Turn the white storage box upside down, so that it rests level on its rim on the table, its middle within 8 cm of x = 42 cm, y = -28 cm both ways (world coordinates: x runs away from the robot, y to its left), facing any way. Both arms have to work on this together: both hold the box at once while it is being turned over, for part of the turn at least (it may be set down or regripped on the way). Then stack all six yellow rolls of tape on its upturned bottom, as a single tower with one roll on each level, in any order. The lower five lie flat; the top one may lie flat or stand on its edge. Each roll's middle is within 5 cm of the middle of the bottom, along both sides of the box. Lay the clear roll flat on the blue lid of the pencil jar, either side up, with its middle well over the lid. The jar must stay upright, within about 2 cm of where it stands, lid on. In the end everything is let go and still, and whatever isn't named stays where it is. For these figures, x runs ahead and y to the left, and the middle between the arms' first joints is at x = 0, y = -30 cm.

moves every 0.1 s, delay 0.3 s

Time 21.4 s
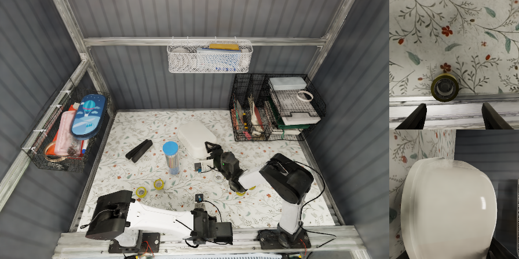C551 R516696384450521584489402518065 L509709297506594534600492503069

R495497503503500500490 L485498500500502507500
R495497503 L485497500501502507500
R495498503 L485497500501502507500
R495498502 L486497500501501506500
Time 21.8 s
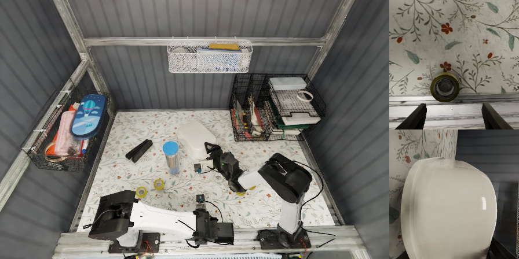C551 R515696384450521584488402518065 L509710296506594533600493502069

R497499501 L490497501501501505500
L494497501
L497497501
L499498501
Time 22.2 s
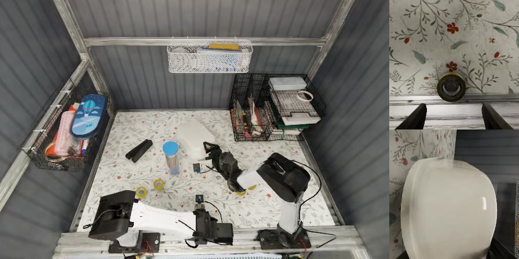C551 R514696385449520584488402516065 L507710296501595533600498501069

hold
L501499501
L501499501
L501498501
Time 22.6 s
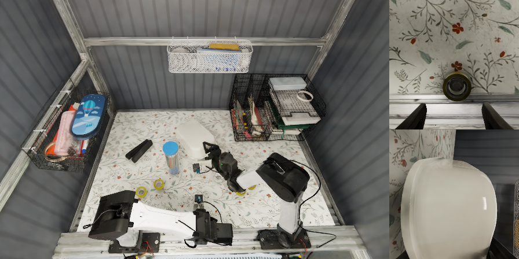C551 R514696385449519584488402515065 L505710296499595533600501501069

L501499501
hold
hold
hold
hold
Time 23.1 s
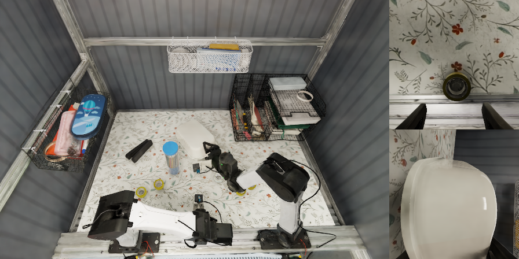C551 R514696385449519584488402515065 L505709296499594533600500501069

R500507500 L502509504
R499514500500499499490 L503518508
R499517500500498499490 L502525509
R499515499 L500531509
R499508499501497501490 L499530507
R499507498 L500526506
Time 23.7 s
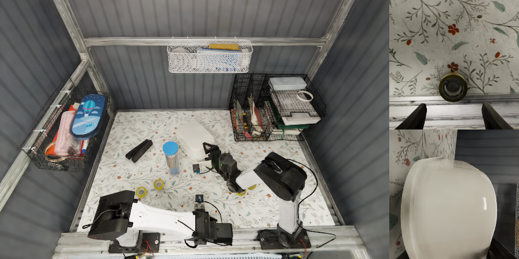C551 R514700385450520584487402516065 L507711297502594533600498500069

R500506498500498500526 L499518504
R499505497500497500526 L498513504
R500504497499498499523 L497511504
R500508496498498498500 L495511504500499503500
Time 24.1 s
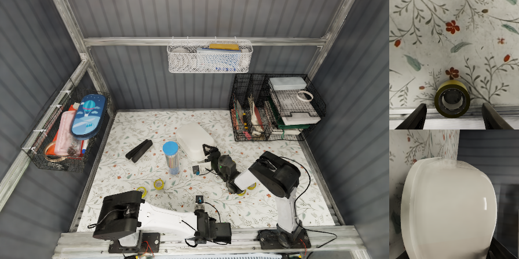C551 R513702385449518584488402514066 L507717298502594533600498499069

R501512496497498497500 L494511504500499503500
R501512496497498497500 L493509503500499503500
R500516497490498493500 L496505501
R500519498485498489500
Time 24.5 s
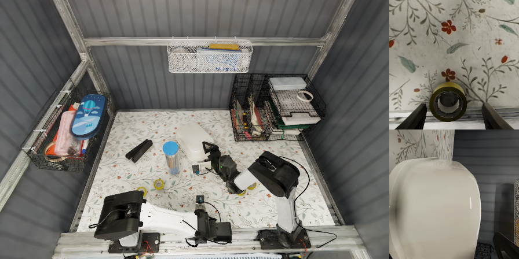C551 R513699385449515585491401512089 L507718299502594534600498500069

R501520499480499486500 L500500500500500500493
R502513499479500487500 L500500500500500501493
R504510496479500488500 L500500500500500501492
R507515491478500488500
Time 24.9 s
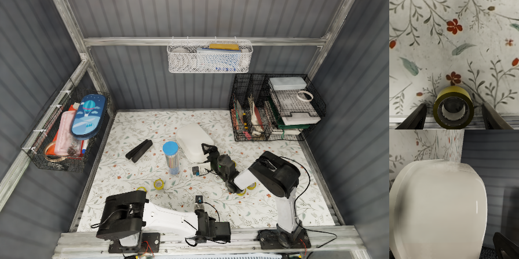C551 R512705385449527581482404521089 L506719299501594533600499500067

R511518486477500487500 L500499500500500500460
R513517483478501488500 L501498500500500500460
R514512482480501489500 L500498500500500500460
R515508481482501490500 L500498500500500500460
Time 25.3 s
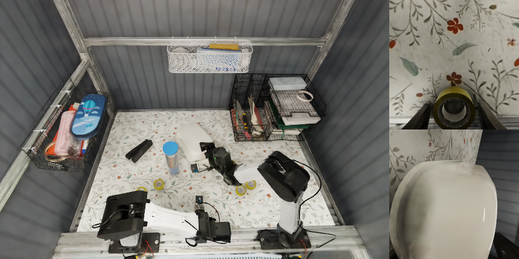C551 R512705386451542576474410534089 L506720299500594533600500500052

R514503481485501492500 L500484500500500500460
R513498482488501494500 L500470500
R513487483491501496500 L499458504500501499490
R512478483492501497500 L497451507500502498490
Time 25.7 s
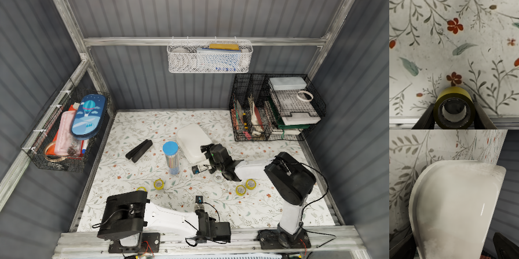C551 R514709382457560568464420548089 L506719299499594533600501500045

R516482488491506501500 L492454516500503499490
R521489494488511504500 L491459522500504501490
R527500496485514506481 L492465529500505502490
R530505497484516507481 L495469532499507501490
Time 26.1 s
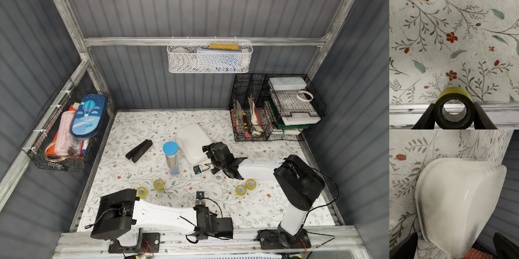C551 R516703379459563566464422551089 L507707301502594534600498500045

R529502496484517508490 L498472534499508500490
R527499494485517510500 L501474535499508499490
R527499494485517510500 L504477534499509498490
R527499494485518510500 L506479535499509498490
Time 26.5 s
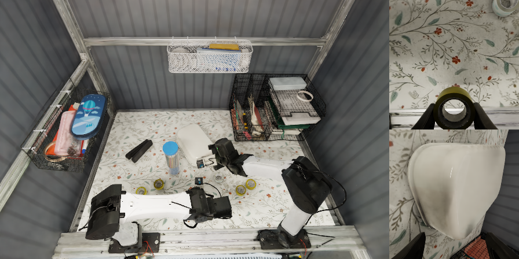C551 R524702381464567565478426563071 L505698313500594534600501499045

R527500493484518510500 L507484536499510498490
R527500492484517510500 L509487537498510499490
R526498492484517511500 L511491538498510499490
R526497493485517511500 L512491539498510498490
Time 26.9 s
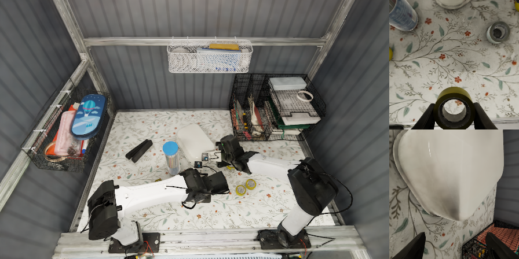C551 R531702383468570564497432573071 L504691326501594535600501495045

R525497492485517511500 L512492539499509497490
R525497491485517511500 L513492540499509496490
R525498490484517511500 L514493541500509496490
R524498489485517511500 L515494542500509496490
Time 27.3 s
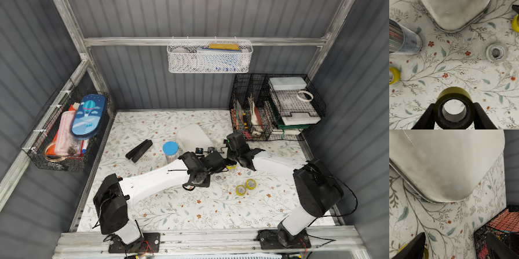C551 R539702384471573562517441579071 L503689340500594533599503490045

R524498488485517511500 L514495543501509495490
R524499486485517511500 L514495544501509495490
R524501484484517511500 L513497544501509495490
R523502483484518512500 L514497545501509495490
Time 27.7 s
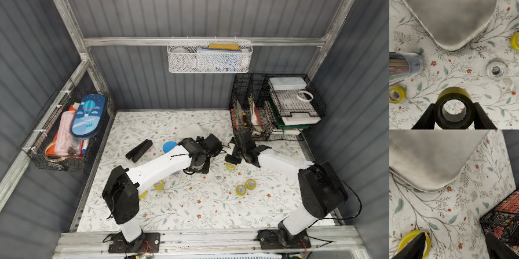C551 R546701384473577559536452580071 L503688353501595532599504486045

R517506478484517512500 L513500545501509495490
R512510474485517512500 L511501545501508495490
R504514470484517511500 L508504544501508495490
R501519468483517510500 L507505541501508495490
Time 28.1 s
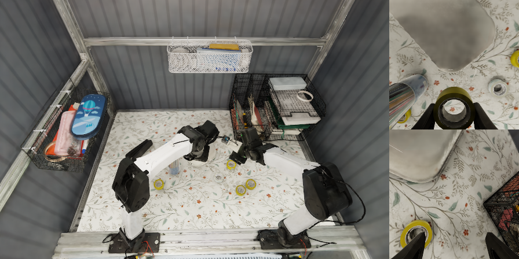C551 R553702383475579555552463577071 L503688366503595531598504482045

R500517473485514508500 L509503529501507495490
R498516474486513507500 L509504524501507495490
R497515474487512507500 L509504521502507495490
R497515475487511506500 L508504521502506495490
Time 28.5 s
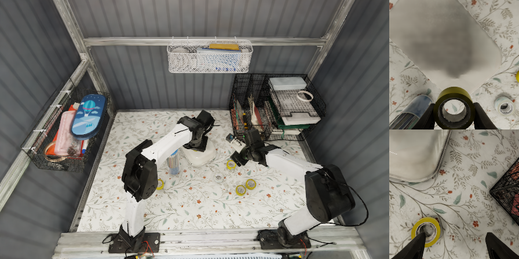C551 R554704380474581553567476570071 L502691379504595531597503478045

R499513477488508504500 L509502518502504495490
R500512479489507503500 L509501516503504494490
R500512479489506503500 L510501514503504494490
R499513479489506503500 L508502513503504494490
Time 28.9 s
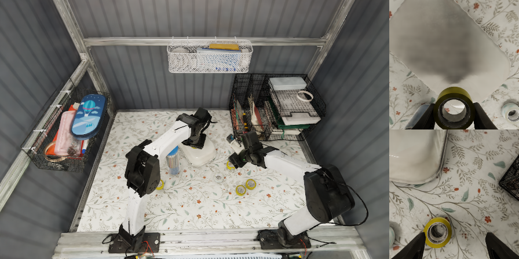C551 R552706377473582550576486563071 L500694385504596529596504473045

R499513479489506502500 L507504513502503494490
R500514478489505502500 L507506513502503494490
R500515478489505501500 L507508512502503495490
R501515479489505501500 L508509511502503495490
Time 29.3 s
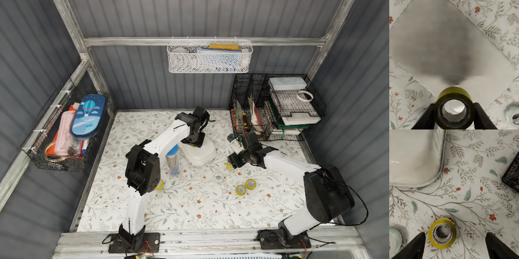C551 R551706376473583549580491559071 L499694387506595530596503472045

R502515479490503500500 L509508508501503495490
R503515480490502499500 L510507506501502495490
R504515481491501498500 L510506505501502495490
R504514481491501498500 L510505505501502495490
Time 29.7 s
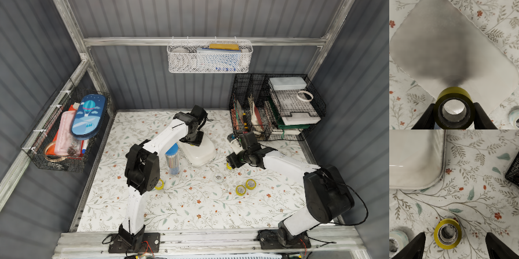C551 R550706375472583549583496556071 L498695389507595531595503470045

R504514481492500498500 L510504505501501496490
R504513483492500498500 L510504505501501496490
R503508488495500498500 L508503504501501496490
R501502495 L506502503500501497490
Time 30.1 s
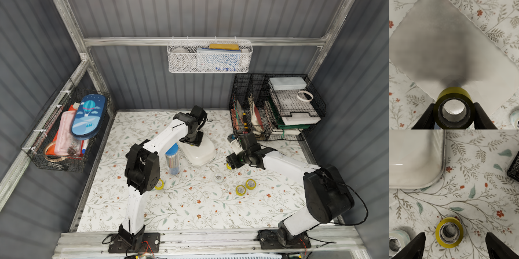C551 R550708373473584546584497555071 L499695389508595531595502470045

L504501501
hold
hold
R500498502
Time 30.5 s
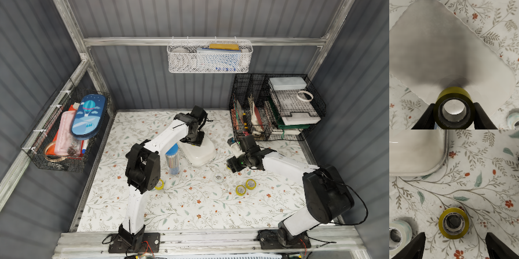C551 R551710370474587542584499555071 L500697390511595531595499469045

R500498502 L500498501
R500498502 L500498501
R500498502 L500498501
R500498501 L499497501
R500498501 L499497501
L499497500
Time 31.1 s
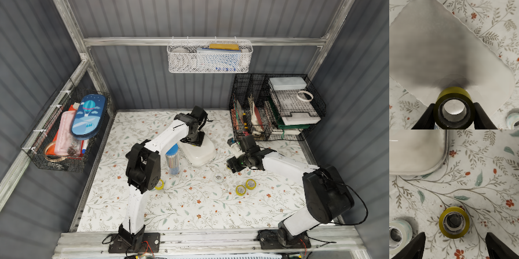C551 R551710370474587542584499555071 L501697390511595530595499469045

L499498500
hold
hold
hold
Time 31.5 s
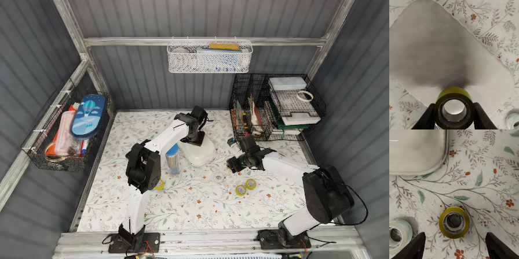C551 R551710370474587542584499555071 L501697391512594531595499469045

hold
hold
hold
hold
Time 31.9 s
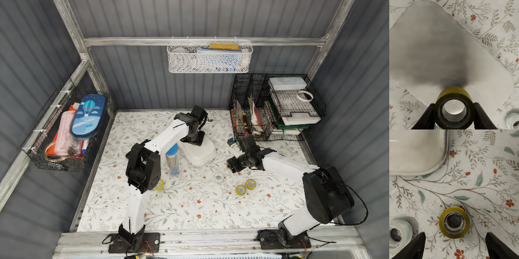C551 R551710370474587542583499555071 L501696390511594531595499469045

hold
R498509503 L501503510
R497518505 L502506520
R496526504 L502513525
R497533503 L499519522
R499529502 L498521512
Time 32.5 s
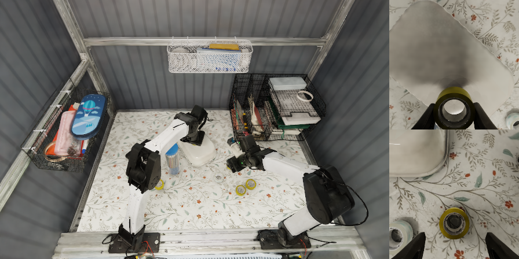C551 R550710371473586543583499555071 L501696392511594531595499469045

R499523503 L501517508
R500514503 L504509504
R500511502 L505504504
R501510500 L505503503
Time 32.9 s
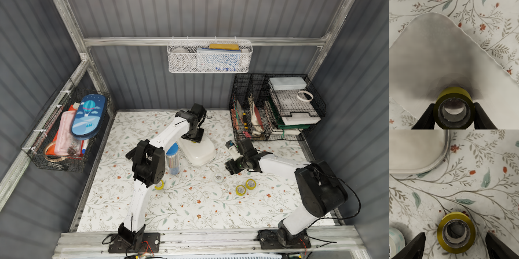C551 R550717371473586542583499556071 L500702398510595530595500470045

R502511499 L505503502
R502511498497501499500 L504503502
R502512497497501499500 L504503502
R502510497497501499500 L503503501
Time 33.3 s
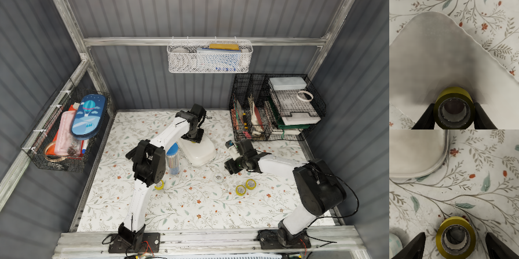C551 R549717372472585544583498556071 L500703399510595530595500469045

R502506498 L502504500
R501502500499500500460 L501504499500500500526
R501500500500500500460 L500504499500500500526
R501500500500500500460 L500504498499500501522
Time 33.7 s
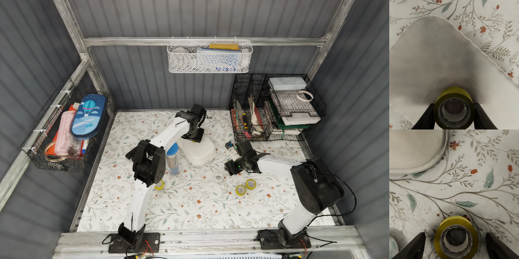C551 R549720371473587542583499555071 L500702400511594532595499469045

R501500500500500500460 L500501498
R501500500500500500460
R501500500500500500460
R500486500 L499485495
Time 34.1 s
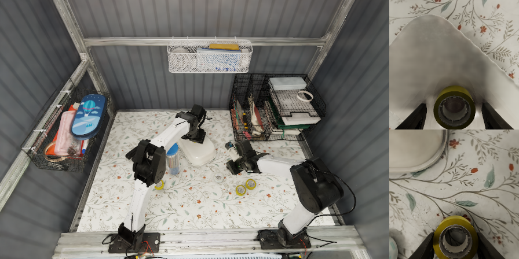C551 R549720371473587542583499555047 L500704400511594531595499469069

R500472500 L498472491
R500466502 L507466482
R499461506 L517463476
R497464508 L523463466502499499500
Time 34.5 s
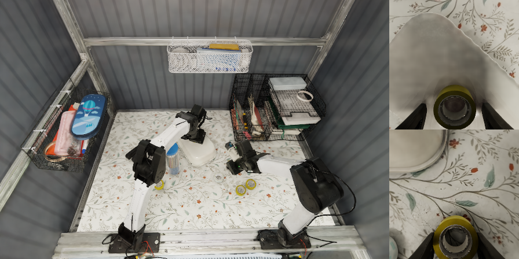C551 R550719371474587541583499555047 L500703399510595530595500469069

R496469506 L525457462504498498500
R494471506 L518453461506496497500
R492470506 L509456460506494498500
R489471507501499500490 L501463459505494499500
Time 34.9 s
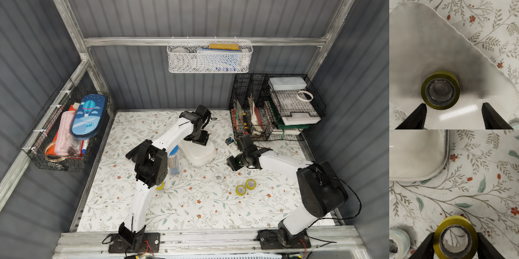C551 R549711373474587541583499555047 L507699391510596528594499467069

R487473506 L498469458504494499500
R485476505 L494474457504494499500
R485480505500499500490 L491474458505494499500
R485484504 L486475459506494498500
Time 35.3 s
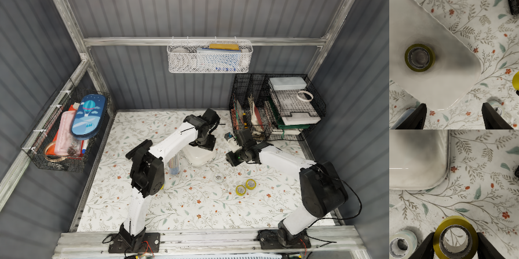C551 R546704376473587542583499556047 L511691378511595530595499469069

R484485504499499499490 L484476462507494497500
R483484505 L480479464507493497500
R482484506500499500490 L479481466508494497500
R483485506 L477484467508494497500
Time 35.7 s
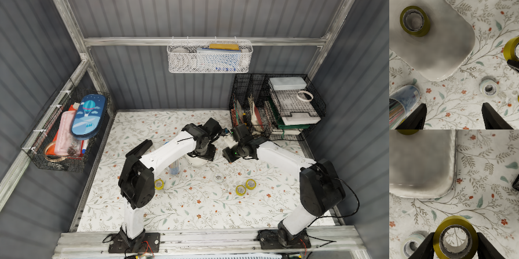C551 R542700377472586542582499557047 L509688365509595530596500470069

R483486505499499500490 L475487468507494497500
R482486506 L472489470507494497500
R481486506 L470491472507494497500
R480487505500499499490 L468494473507495498500
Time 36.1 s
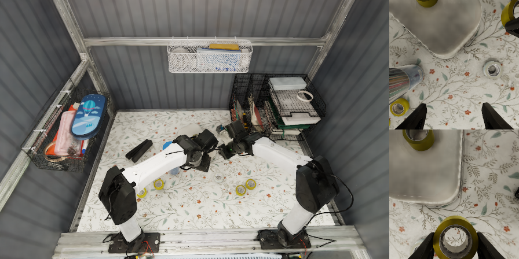C551 R536696379471586541581499558047 L501687350508594533596501474069

R481488505 L467495474507495498500
R481488505 L466497476507495498500
R481489506500499500490 L465499478506495498500
R481489506 L464501480506496498500
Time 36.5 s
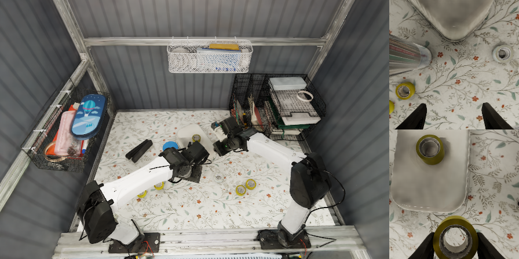C551 R530693381471587541580499559047 L492687340508593535597501477069

R481490506 L463503481506496498500
R480490506 L461505483506496499500
R480490506 L459506486506495499500
R480491506500499499490 L457508490506495500500
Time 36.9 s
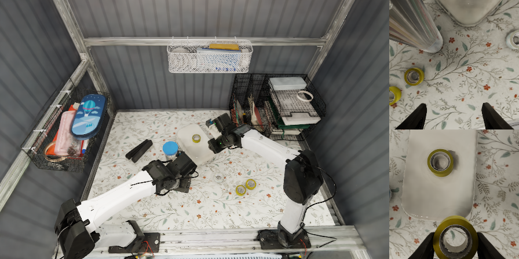C551 R524691384470587540580499560047 L481689331509592538598500478069

R481492507 L456510490505496501500
R481493507 L456513492504498501500
R482494507500499500490 L457515492503499501500
R482496508 L459517494502500501500
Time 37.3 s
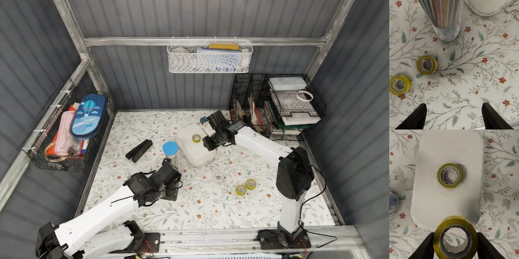C551 R517690386470587540579499561047 L469693327508590542599498484069

R482496509 L462517496503502501500
R482498510 L465518501503504501500
R483499510500499499490 L470517505504506501500
R488499506 L483511506504508500500
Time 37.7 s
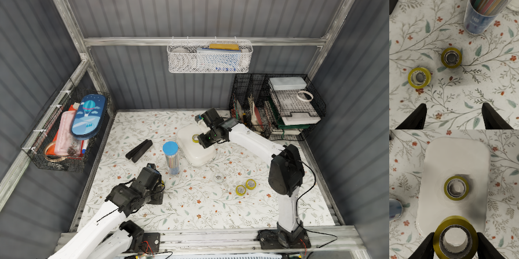C551 R512690390469587540579499562047 L453698325505590544600499492069

R492500506 L489506510506509499500
R495500505 L492504512507508499500
R495500507 L489505512507505499500
R496499505 L494503510505505500500
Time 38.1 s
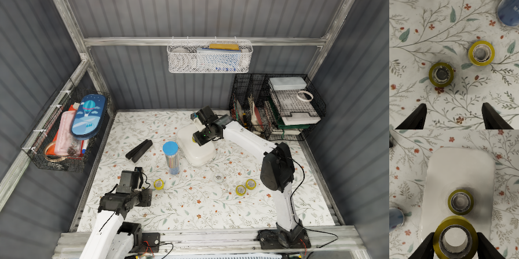C551 R508691393469587539578500562047 L444704325503590543600500493069

R497499505501499500490 L496502510505505500500
R499498505 L497501510505504500500
R499498506 L495502509505502500500
R498498506 L495502509505502500500
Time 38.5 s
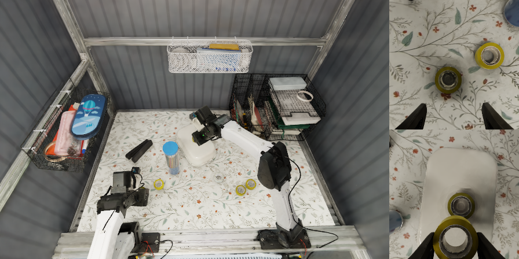C551 R507692394470587539578500562047 L440707327504589545600499492069

R497498506 L495502509505502500500
R497497507 L495502509504502500500
R497497508502498501490 L495502509504501500500
R497495507502498501490 L497500507504501500500
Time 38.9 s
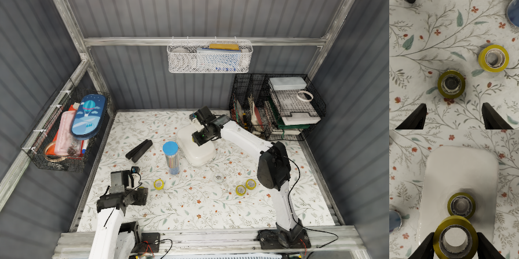C551 R507693394470587538578500562047 L438708328504589546600499491069

R497494507502498501490 L499499506505501499500
R497493506502498501490 L500497504504501499500
R498494506 L501497504504501500500
R498495505 L501497503504501500500
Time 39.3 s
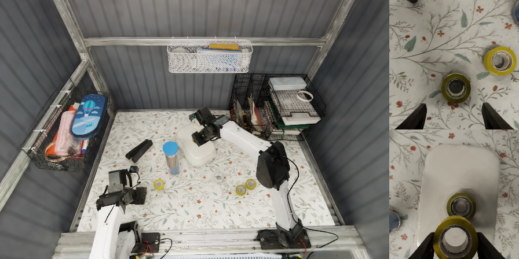C551 R507694394470588538578499563047 L437709329505589546600499491069

R499496503 L501497503504501500500
R499498502 L501498503503501500500
L501498502
L500498502
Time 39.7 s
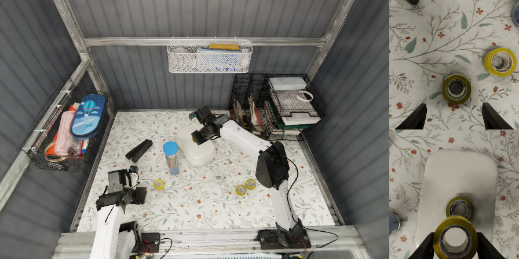C551 R506693396470587539577499563047 L437709330505589546600499491069

hold
R501501498
hold
hold
